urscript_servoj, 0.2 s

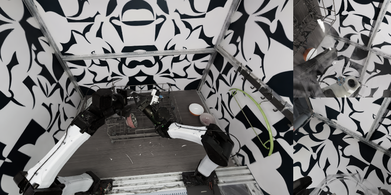R joints 47 93 56 59 3 66, 346 41 377, 68 62 38, 52 -4 -85, 69. L joints -34 72 83 -31 3 -102, 315 66 388, 72 -60 -36, 42 -4 90, 85. Camera -125 10 862, 68 -5 -73, -8 -100 -1
servoj([0.8181, 1.6249, 0.9852, 1.0372, 0.0604, 1.1529]) # right
rq_move(53) # right
servoj([-0.6004, 1.2575, 1.4566, -0.5330, 0.0506, -1.7863]) # left
rq_move(4) # left

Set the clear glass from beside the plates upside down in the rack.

servoj([0.8252, 1.6115, 0.9815, 1.0681, 0.0361, 1.1415]) # right
rq_move(96) # right
servoj([-0.6102, 1.2307, 1.4576, -0.5625, 0.0136, -1.8130]) # left
rq_move(0) # left
